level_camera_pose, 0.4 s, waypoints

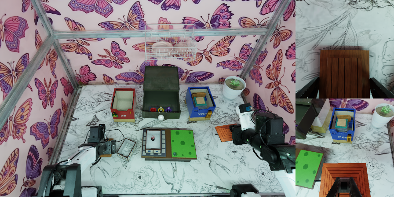R 348 632 361, -11 67 74, 99 0 15, 16. L -243 881 392, -3 89 46, 100 2 3, 79. Camera 906, -1 77 64, 100 1 0
R587658340489567574599500515016 L439720348497589546600502503079

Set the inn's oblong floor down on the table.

R587658340489566574599500515010 L440722351499586550600501502073
